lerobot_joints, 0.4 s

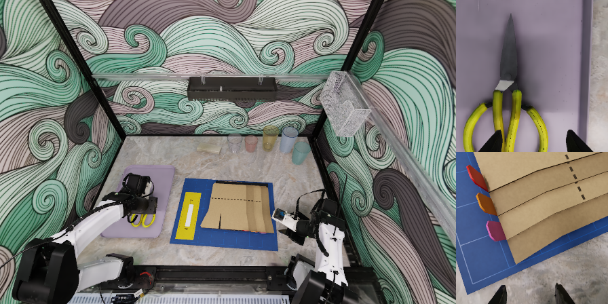R joints -27 55 29 -58 -37 -94, 169 -279 85, 36 49 -79, 90 -41 15, 41. L joints -8 70 37 -35 -5 -9, 258 279 68, 39 3 -92, 2 -100 -3, 52. Camera -127 -68 887, 65 1 -76, 1 -100 0
{"right_j1.pos": -27.4, "right_j2.pos": 55.1, "right_j3.pos": 29.2, "right_j4.pos": -58.1, "right_j5.pos": -37.0, "right_j6.pos": -93.7, "right_grip.pos": 42, "left_j1.pos": -8.3, "left_j2.pos": 70.1, "left_j3.pos": 36.8, "left_j4.pos": -34.8, "left_j5.pos": -5.2, "left_j6.pos": -8.9, "left_grip.pos": 54}

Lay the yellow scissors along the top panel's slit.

{"right_j1.pos": -26.9, "right_j2.pos": 55.3, "right_j3.pos": 29.5, "right_j4.pos": -58.6, "right_j5.pos": -37.7, "right_j6.pos": -93.4, "right_grip.pos": 43, "left_j1.pos": -0.7, "left_j2.pos": 69.9, "left_j3.pos": 35.2, "left_j4.pos": -31.6, "left_j5.pos": 0.2, "left_j6.pos": 1.4, "left_grip.pos": 55}
